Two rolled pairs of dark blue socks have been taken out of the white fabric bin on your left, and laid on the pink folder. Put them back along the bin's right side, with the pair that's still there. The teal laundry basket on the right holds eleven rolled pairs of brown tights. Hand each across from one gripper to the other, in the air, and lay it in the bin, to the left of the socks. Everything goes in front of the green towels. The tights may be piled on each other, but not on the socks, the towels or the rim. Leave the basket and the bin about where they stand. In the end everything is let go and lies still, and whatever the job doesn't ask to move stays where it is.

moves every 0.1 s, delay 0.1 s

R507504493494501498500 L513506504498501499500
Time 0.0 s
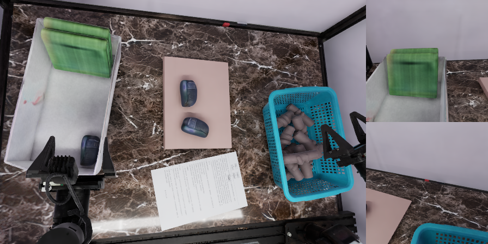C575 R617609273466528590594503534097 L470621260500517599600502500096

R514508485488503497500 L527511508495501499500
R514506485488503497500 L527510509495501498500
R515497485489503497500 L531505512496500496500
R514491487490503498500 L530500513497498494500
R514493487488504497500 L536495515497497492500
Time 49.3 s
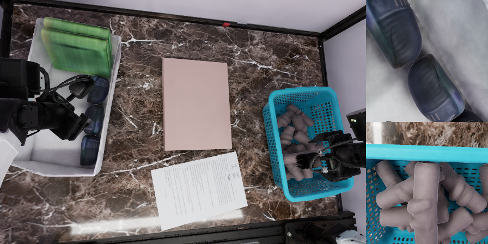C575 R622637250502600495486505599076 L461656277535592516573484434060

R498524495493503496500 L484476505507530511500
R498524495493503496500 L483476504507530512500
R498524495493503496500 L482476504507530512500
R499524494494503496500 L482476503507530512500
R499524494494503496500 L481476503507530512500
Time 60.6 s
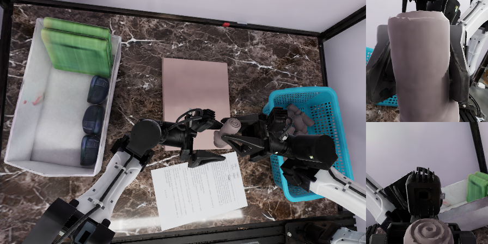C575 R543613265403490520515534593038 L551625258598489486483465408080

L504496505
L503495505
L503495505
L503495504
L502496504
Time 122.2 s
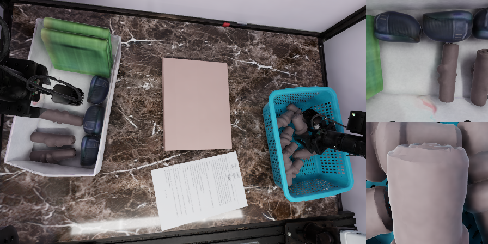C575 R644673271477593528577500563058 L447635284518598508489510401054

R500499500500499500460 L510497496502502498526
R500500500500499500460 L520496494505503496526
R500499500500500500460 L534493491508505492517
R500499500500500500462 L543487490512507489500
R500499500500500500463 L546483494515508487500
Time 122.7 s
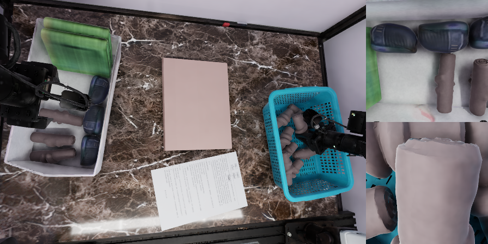C575 R644673271477593528577500563037 L454636280523597509485513402079

R500499500500500500464 L544485496516508485500
R499485498499500501464 L542488498515508485500
R497470496497501502490 L540491499514508484500
R497469496497501502490 L530492502511505488500
R490458499497501505490 L526491503511505489500
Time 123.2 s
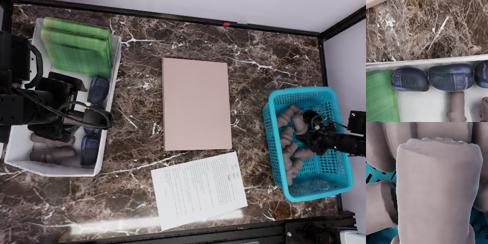C575 R644671269476594523577504563037 L469633277538590520479530407079

R483452500496502507490 L524490502510504489500
R476447498494503510490 L525492499510505489500
R479457497495503509490 L520492499508504491500
R473461493493504511490 L521491500509505491500
R468464491490505512490 L522491501509505490500
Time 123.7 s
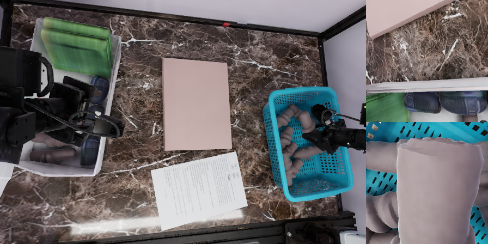C575 R638659269472594518578512561037 L476631277547584527478540411079

R460460492489505514490 L524493498510506489500
R455461494488506516490 L527491497510506488500
R453468492485506517490 L528489497512507487500
R457476491483506516490 L527488499511506488500
R455478491482507517490 L528488499512507487500
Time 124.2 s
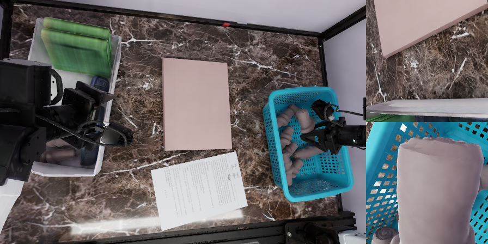C575 R624648267460591507578530556037 L484631275557576530477551417079

R453477492482507517490 L529488499512507487500
R458478493485507516490 L526489499511506488500
R456477494484506517490 L527488499512507487500
R454477494483507517490 L528486499513507487500
R459479496485506516490 L525488499511506488500
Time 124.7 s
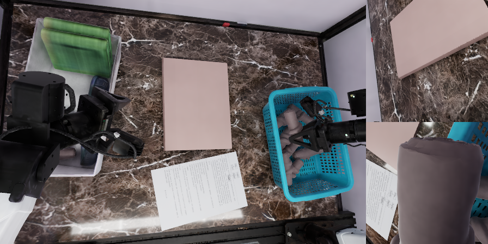C575 R609643264448585493575550544037 L492630273568565533477562425079

R456478495484506517490 L527487499512507487500
R454477494483506517490 L528485499512507486500
R460477497485506516490 L524487499511506488500
R456476497484505517490 L526485498512507487500
R455475497483506517490 L527484498513507487500
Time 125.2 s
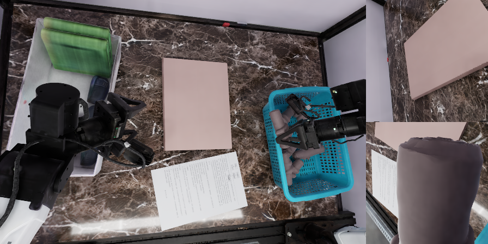C575 R595640262436575482569566530037 L501629272577554534480571433079

R459476498485505516490 L525485497512506488500
R456475497484505517490 L526485496512507487500
R454473497484505518490 L527483497513507487500
R457473501486505517490 L525484497512506488500
R454470501486505517490 L527483496512506488500
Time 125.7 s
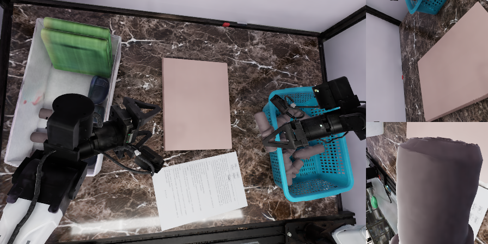C575 R581636259426562472561578512037 L510627270585541533484580442079

R453468501485505518490 L527483496512506487500
R454468502486505517490 L526486496512506488500
R452466502486504518490 L527488496511506488500
R451464502486504517490 L528489497511506488500
R452462503486504517490 L528493498509505489500
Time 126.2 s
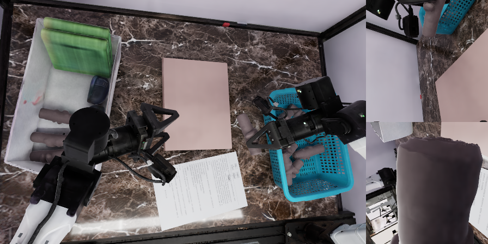C575 R565631257418547466552585494037 L520622267592526531490588454079

R462466504490503515490 L521497499507504491500
R468467504491502514490 L518496500506503492500
R473470504493501512490 L516496500506502493500
R476473503493501511490 L516497499505502494500
R478475500495500510490 L515500498504502495500
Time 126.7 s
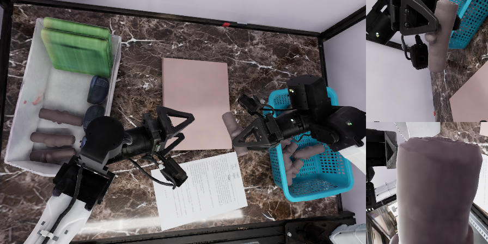C575 R554624257413536466543588482037 L528620266595516527495592461080

R481477500496499510490 L512502500503501496500
R485481500496499509490 L509503502503500496500
R488483499497498508490 L508504502502499497500
R489485498497498507490 L507505502502499497500
R489485497497498507490 L507504502502499498500
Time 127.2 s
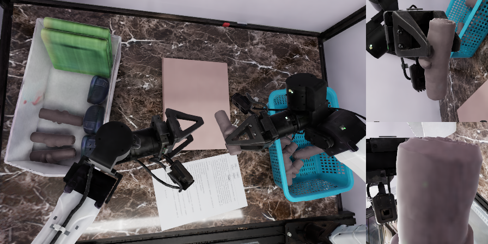C575 R548620257411530466539590478037 L532619265596511524498593464080

R489486497497498507490 L507505503
R492488497498498506490 L505506504501498498500
R495488497499498505490 L503506505
R497489498500497505490 L501506506500497499500
R499490498500497505490 L500506506
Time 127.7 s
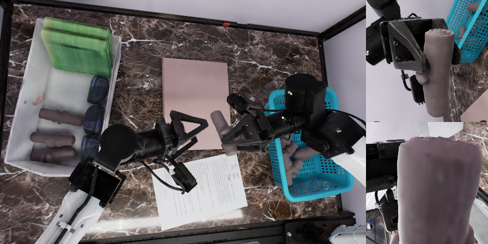C575 R546619257410528466537589475037 L534619264597509523499594466080

R499490497501497505490 L500507506
R499490498501497505490 L500507506
R499492498501498504490 L500507505
R499494499501498503490 L500505504
R499496499 L500502502
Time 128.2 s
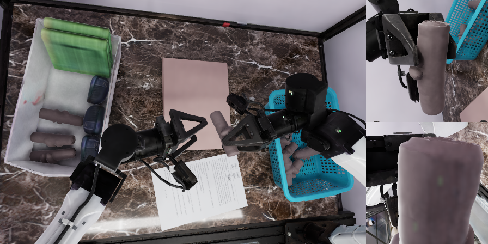C575 R546617257410525464535591476037 L533621265596510525500594465080

R500497500
hold
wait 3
L508501501
L516502502
L525503504
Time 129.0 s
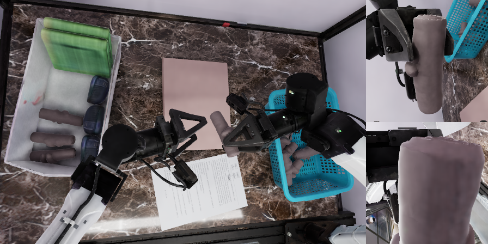C575 R545617256410524463534591476037 L535622265596510525499593465080

L528499508
L524491511504499498500
L519487511505498498500
R500502500 L515487510504498498500
L514487509504498498500
